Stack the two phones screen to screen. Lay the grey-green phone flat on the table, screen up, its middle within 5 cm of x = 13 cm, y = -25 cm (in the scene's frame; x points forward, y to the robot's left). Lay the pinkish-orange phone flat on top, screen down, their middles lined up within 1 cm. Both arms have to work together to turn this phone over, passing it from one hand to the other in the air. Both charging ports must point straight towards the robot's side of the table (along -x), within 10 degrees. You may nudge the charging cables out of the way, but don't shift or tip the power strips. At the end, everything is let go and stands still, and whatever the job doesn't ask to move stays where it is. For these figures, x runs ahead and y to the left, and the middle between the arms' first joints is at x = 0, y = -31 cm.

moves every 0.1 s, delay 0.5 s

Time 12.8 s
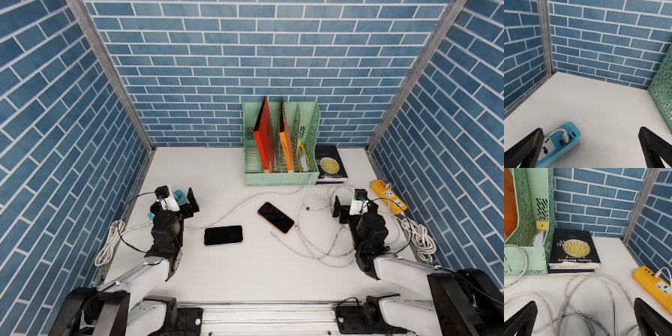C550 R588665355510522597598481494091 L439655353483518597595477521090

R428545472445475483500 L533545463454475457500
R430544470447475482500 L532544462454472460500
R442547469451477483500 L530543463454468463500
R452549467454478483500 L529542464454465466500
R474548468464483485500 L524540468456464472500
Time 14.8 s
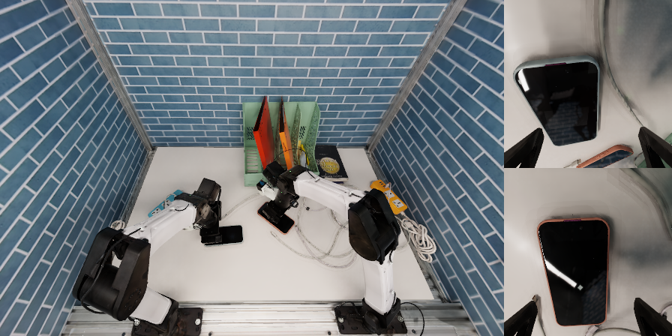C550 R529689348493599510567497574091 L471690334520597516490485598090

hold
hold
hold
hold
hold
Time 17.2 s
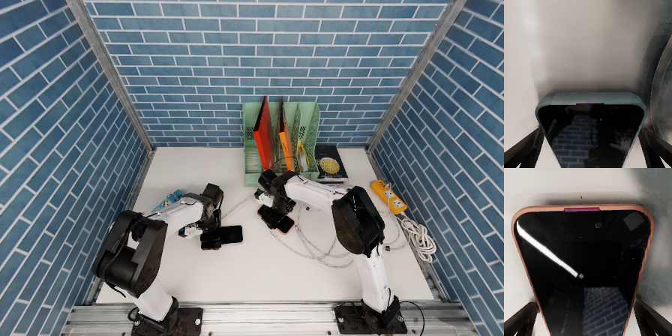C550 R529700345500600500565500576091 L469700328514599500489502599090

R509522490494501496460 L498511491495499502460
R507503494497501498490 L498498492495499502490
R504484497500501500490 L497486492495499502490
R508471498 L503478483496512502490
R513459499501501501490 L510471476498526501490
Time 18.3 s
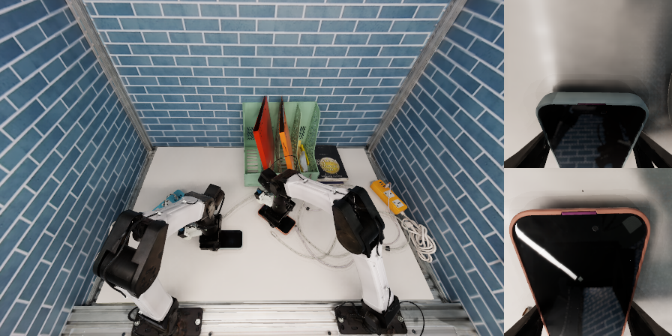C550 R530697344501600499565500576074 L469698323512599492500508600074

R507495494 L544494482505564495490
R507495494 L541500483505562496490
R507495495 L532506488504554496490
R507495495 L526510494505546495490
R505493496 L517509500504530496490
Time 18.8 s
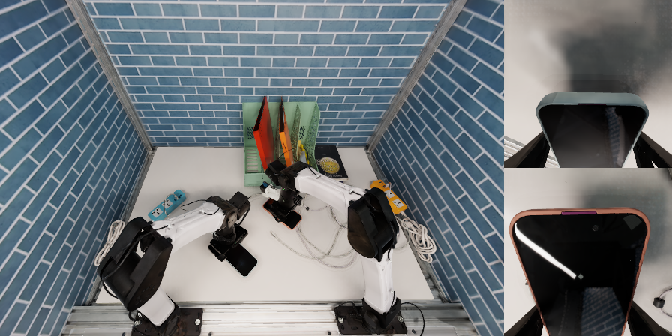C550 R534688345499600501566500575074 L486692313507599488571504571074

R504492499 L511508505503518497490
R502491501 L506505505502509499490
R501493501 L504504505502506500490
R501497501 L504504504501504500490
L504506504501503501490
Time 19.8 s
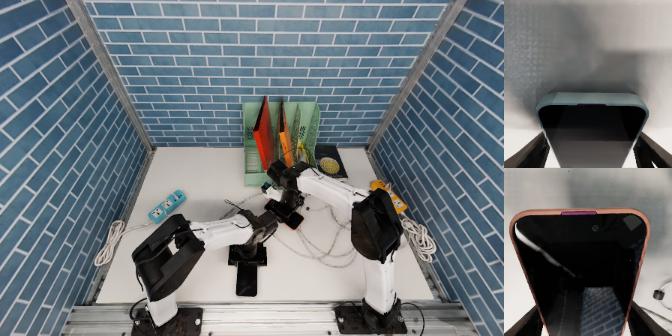C550 R536687344500600500565500576074 L499700304498598483600502500074

L503452505522502499500
L503455506521501499500
L501468506514499500500
L499483509508498500500
L499489509506498500500
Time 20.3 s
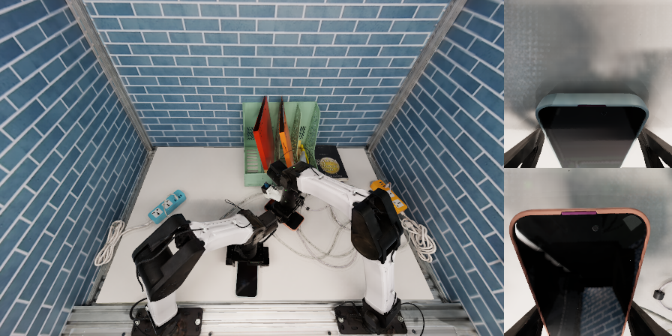C550 R536687344500600500565500576074 L499699304498599484600502499088

L502489509506498499500
L503489509505499499500
L503489507505499498500
L504491505504500498500
L502494502
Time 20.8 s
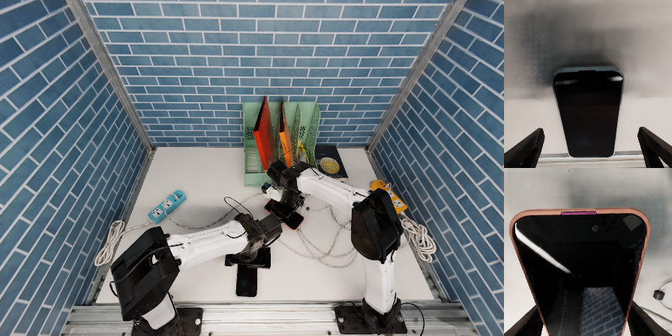C550 R536687344500600500565500576074 L499690303498600497600502496088

L502496501
L502498500
hold
hold
hold
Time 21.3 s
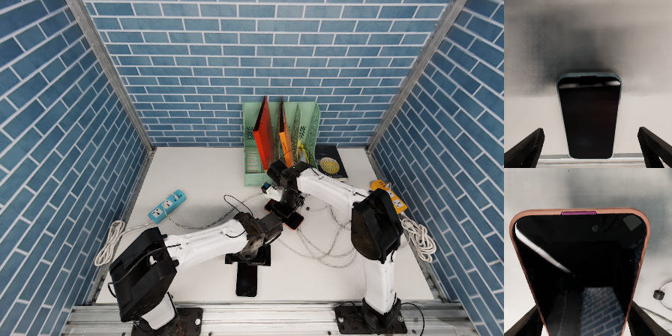C550 R536687344500600500565500576074 L499688306498600501600502497088

R504492499501508508490
R508482498502515516490
R508471496503524528490
R501456498506531538490
R487450499506532545490 L495487504499494488500
R477451498504531549490 L490473508499488476500
R469455496499527552490 L490464516499483462500
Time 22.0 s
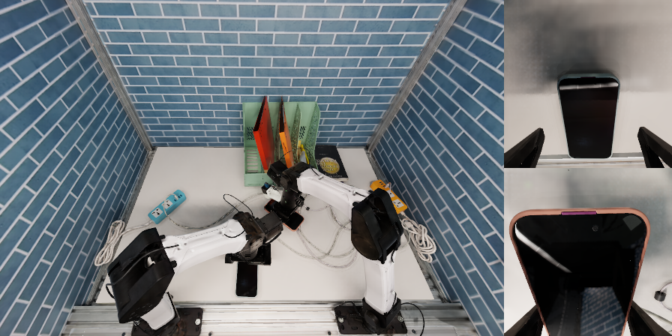C550 R537688343499600499567501574074 L500687306498600502600502497088

R466455494496524554490 L495462521498483454500
R462451494494520556490 L507468528498487450500
R460446494493516558490 L516470533499492448500
R458443494493510557490 L525469539502497445500
R458440493493505556490 L529464543506501443500
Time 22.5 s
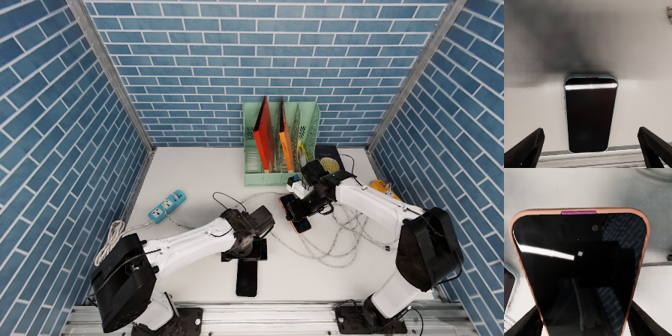C550 R541677338458590510584535540074 L495679309516599506598484510088

R460439493494500552490 L532461545510505444500
R464438493495496548490 L533459546513508446500
R465437492498491543490 L533462543515511452500
R465441489500487538490 L530462539517512457500
R468451487501485532490 L529462532520513464500
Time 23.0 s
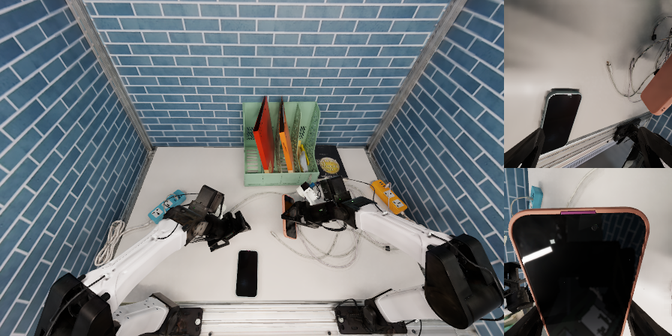C550 R532671333422560515562578512074 L493670322561578514572438531088

R473457486502486527490 L527463527521512468500
R484463489505489519490 L525469518520512474500
R493469491507493513490 L524473510520511479500
R498474493508496509490 L517474503517509485500
R499480494508497506490 L511476497515507490500
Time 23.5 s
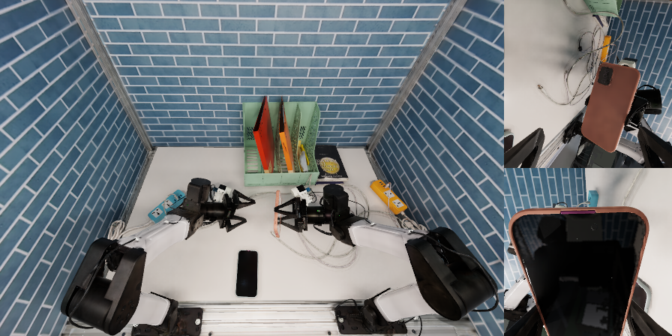C550 R520659331402518510517598494074 L504662341594529518525406524088

R499485494507497505490 L504482495512505493500
R499487494507497504490 L502491495508504496500
R499487495507498504490 L502496495506504497500
R499488495507498504490 L502499495505504498500
R499489496506498504490 L502500496505504499500
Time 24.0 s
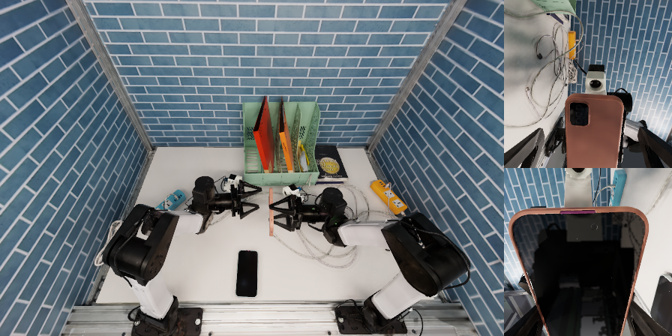C550 R516654330400505504505600493074 L511657348599507515506401512088

R499491496505499503490 L501500497503502499500
R499494497504499502490 L501499499503501499500
R500497498
R500498500
hold
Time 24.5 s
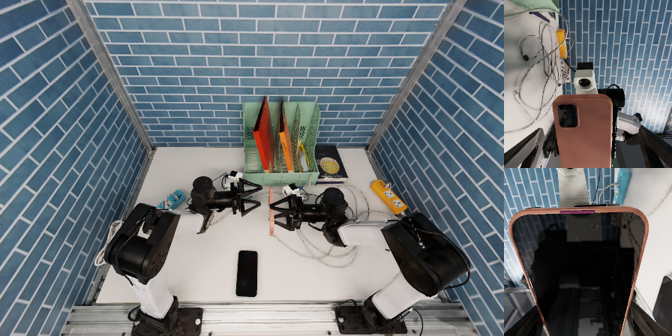C550 R516652330400503503503600495074 L511653348599503513502400506088

hold
hold
L505501500
L511500500498498500500
L516500495498500500500
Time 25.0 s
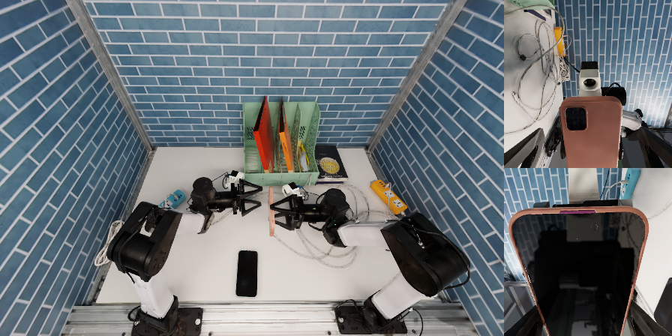C550 R516651328400501501501600499074 L512653347599501511501400502089

L517500492499501500500
L516500491499502500500
L514500491499502500500
L512500492499502500500
L511500493499501500500
L507500498
L503500501
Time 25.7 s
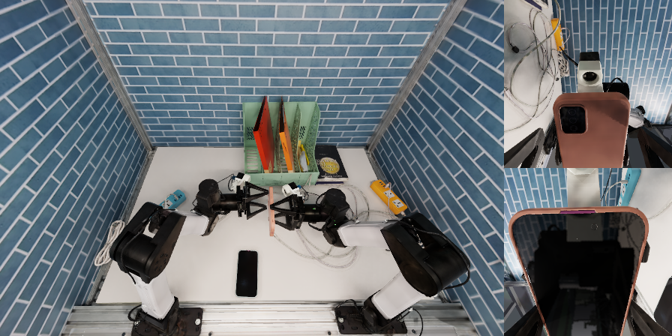C550 R516651328400501501501600499074 L517653343600501506501400503089

L500500504499498500460
L499500505499498500460
L499500504499498500460
L499500504499498500460
L499500504499498500460
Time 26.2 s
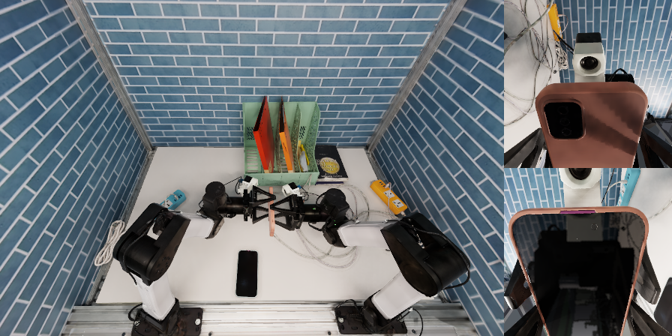C550 R516651328400501501501600498074 L522653338600501501501400503089

R500499500500500500517 L500500504
R500499500500500500517 L500500503
R500499500500500500516 L500500503
L500498501
L500496499
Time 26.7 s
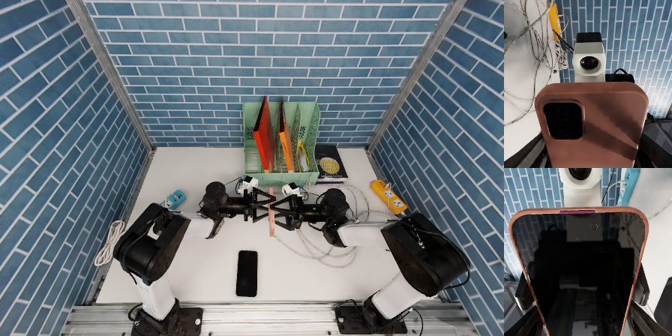C550 R516651328400501501501600498074 L522653338600501501501400503074

L500496499
R511502501 L495496499
R522502501 L490496498
R542501502499508500500 L483499488499498504490
R558500503499515500500 L477501479496496509490
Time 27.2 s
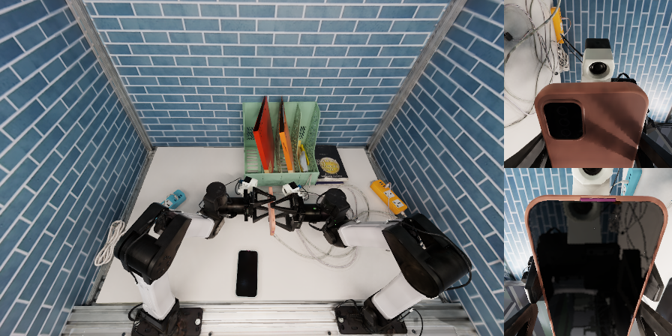C550 R516650328400501501501600499090 L522654340600502503502400505074

R560498503499523500500 L475506468494494516490
R556495506500528500500 L478509465494493521490
R544498507498526500500 L479524464493493529490
R535503511496524500500 L480540462490492535490
R521509511494517500500 L480554457489494544490
R512513508493510500500 L478557454490496550490
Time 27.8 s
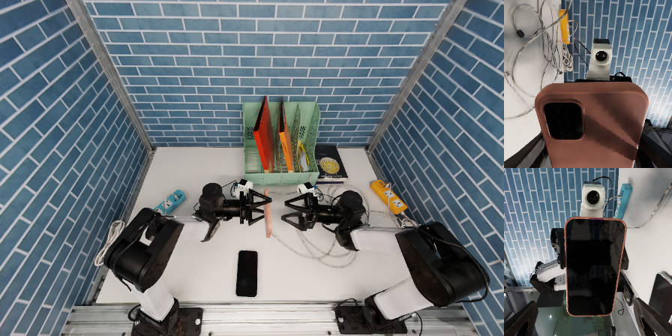C550 R530650330401501513501600500090 L518655337600507506506401509074

R506513505493506500500 L476555457494500554490
R504511504494504500500 L473552459498503556490
R503511503495503500500 L471553463501506557490
R503511502495503500500 L469554467502509558490
R502509501496502500500 L469554475503510556490
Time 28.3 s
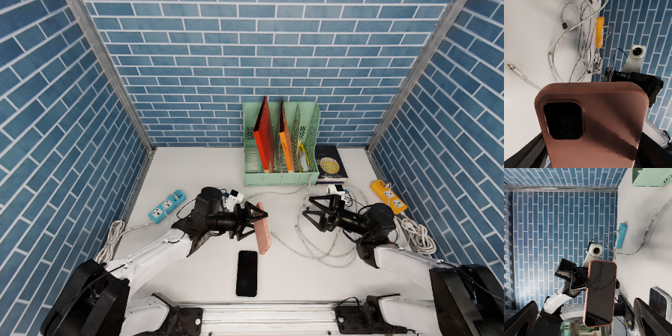C550 R545645332408499540500600504090 L511661322587546514544412518074

R501507501496501500500 L468549481504512552490
R501504502 L471540488504510540490
R500503501 L474533493503508529490
L478520496502504518490
L483510498501502512490
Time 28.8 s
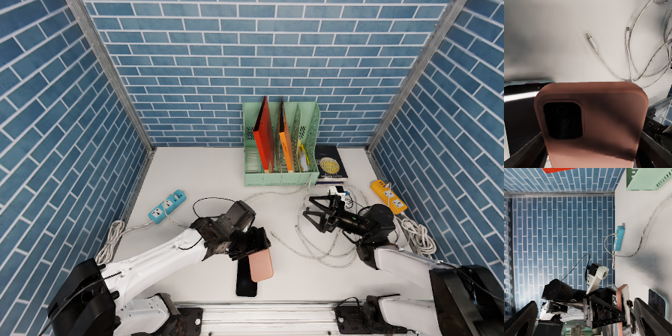C550 R545647333409500542500600501090 L508678309542590509590457509074

L486504497500502508490
L487503496499502507490
L488503495498502506490
L489503495498502506490
L490503495498501505490
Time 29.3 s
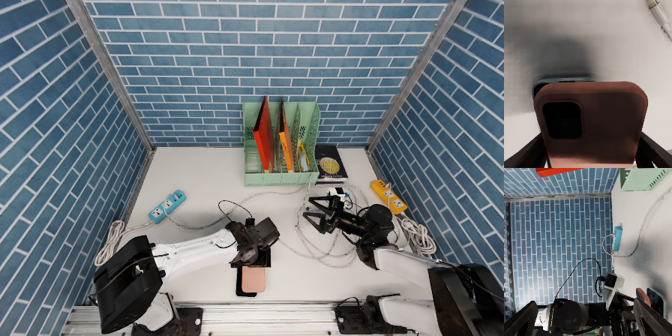C550 R545648333410501543501600499090 L504690306514599510599486500074

L493502496498501504490
L496501497
L498500499
hold
hold
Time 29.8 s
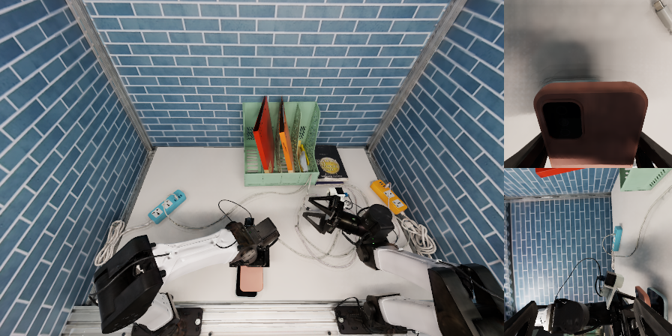C550 R545648333410501543500600498090 L502690306510599511600490499074

hold
hold
hold
L498506497499500501490
L495512495498501504490
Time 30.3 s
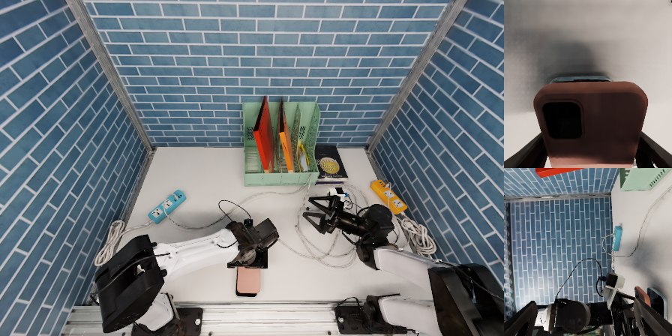C550 R545648333410501543500600498090 L501690305507599510600493498074

L493517494497500506490
L492521493496500507490
L492520493496500506490
L492518494496500506490
L492516494497500505490
L492516494497500505490
L494511495498500504490
L494511495498500504490
L494511495498500503490
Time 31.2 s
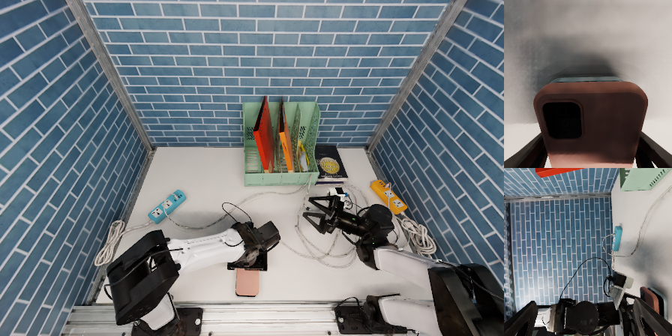C550 R545648333410501543500600498090 L499696304500600505600500498074

L494511495498500503490
L496508497499500501517
L499504498501500499517
L500500499502500497515
L500494499502500496500
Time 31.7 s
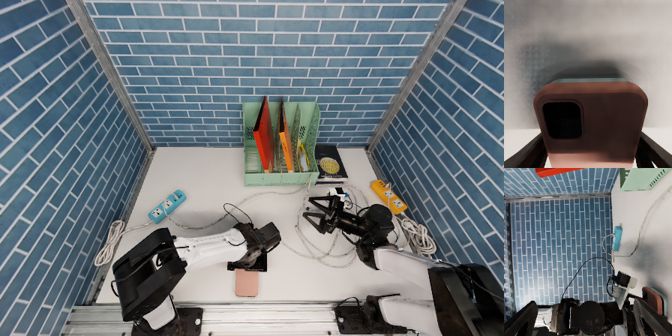C550 R545648333410501543500600498090 L499697304499600504600502498074

L500483500504500493500
L502472501507500490500
L499459499501500496500
L494453496494500505500
L492455494492500508500
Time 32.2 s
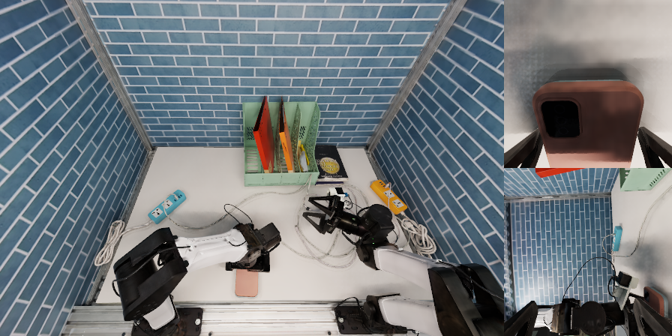C550 R545648333410501543500600498090 L499698304499600505600501497089

L489461490492500508500
L482481486492500508500
L483493486493500506500
L487499489495500504500
L492499492496500502500
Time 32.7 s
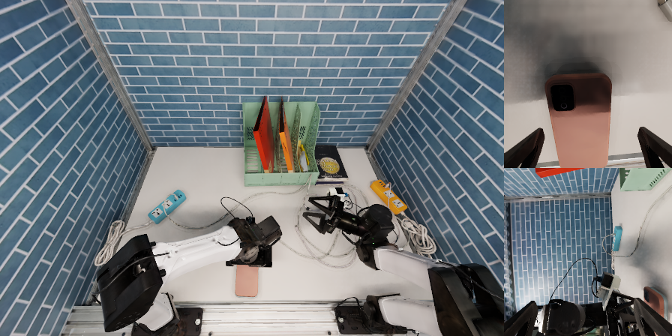C550 R545648333410501543500600498090 L503684306506599509600495497089

L494499494497500501500
L495499494497500501500
L496499496
L497499497
L498499499
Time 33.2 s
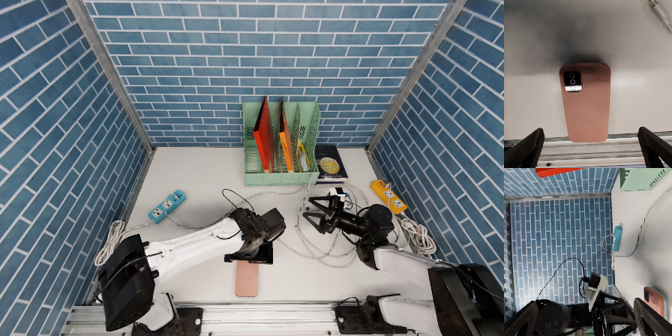C550 R545648333410501543500600498090 L500678305500600505600500497089

hold
hold
hold
hold
hold
